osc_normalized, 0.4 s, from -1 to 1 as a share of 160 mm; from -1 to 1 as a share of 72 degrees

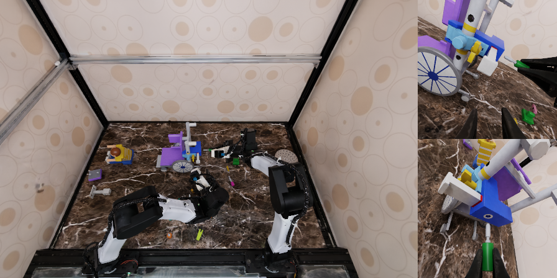R 431 -86 151, 31 89 -34, 71 2 70, 12. L 328 -47 113, 98 13 -15, 18 -87 45, 28. Camera -109 -58 888, 64 -1 -77, 0 -100 1

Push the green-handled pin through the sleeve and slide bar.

[-0.002, 0.044, 0.009, 0.001, 0.006, 0.014, 0.88, -0.001, 0.001, -0.002, 0.000, 0.000, 0.000, 0.42]
